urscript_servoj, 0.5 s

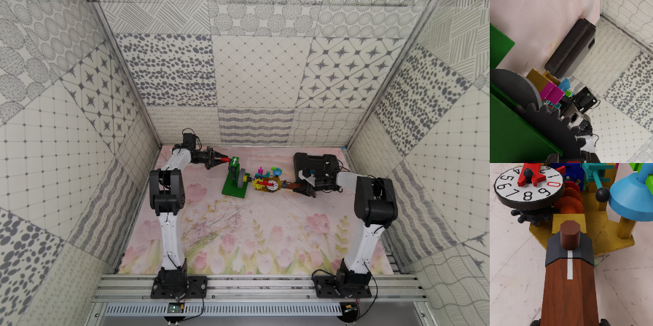R joints -4 119 73 -31 -62 -75, 408 -189 70, 18 87 -46, 98 -21 0, 32. L joints 1 132 109 -40 68 -62, 511 161 157, 19 -93 -32, 59 -15 79, 20. Camera -116 76 888, 64 -1 -77, 0 -100 2
servoj([-0.0757, 2.0713, 1.2740, -0.5355, -1.0807, -1.3098]) # right
rq_move(164) # right
servoj([0.0177, 2.2973, 1.9024, -0.6925, 1.1953, -1.0799]) # left
rq_move(198) # left

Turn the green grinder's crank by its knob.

servoj([-0.0695, 2.0694, 1.2794, -0.5379, -1.0740, -1.3090]) # right
rq_move(255) # right
servoj([0.0189, 2.3217, 1.8253, -0.6316, 1.1880, -1.1035]) # left
rq_move(255) # left
